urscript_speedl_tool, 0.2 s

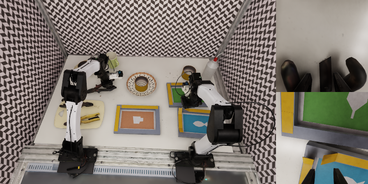R 278 850 461, -4 99 13, 99 2 17, 26. L -194 912 656, 22 97 6, 27 0 -96, 31. Camera 926, -1 84 55, 100 1 0

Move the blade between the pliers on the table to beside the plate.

speedl(in_tool([0.006, -0.025, 0.001, 0.00, 0.00, 0.00]), a=5) # right
rq_move(179) # right
speedl(in_tool([0.003, 0.001, 0.001, 0.00, 0.00, 0.00]), a=5) # left
rq_move(163) # left
